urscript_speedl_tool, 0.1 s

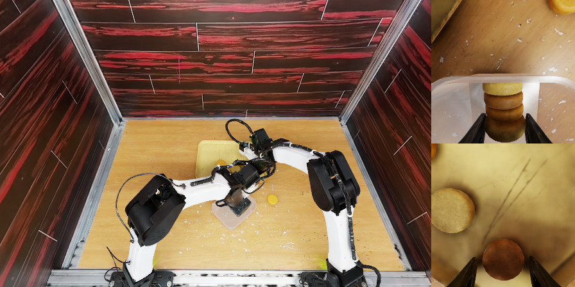R 151 867 537, -20 95 22, 77 1 64, 57. L 72 843 371, 18 97 16, 66 0 -75, 40. Camera 885, -1 78 62, 100 1 0

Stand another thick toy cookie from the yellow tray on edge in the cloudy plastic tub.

speedl(in_tool([0.000, 0.000, 0.000, 0.00, 0.00, 0.00]), a=5) # right
rq_move(88) # right
speedl(in_tool([0.000, 0.000, -0.005, 0.00, 0.00, 0.00]), a=5) # left
rq_move(158) # left
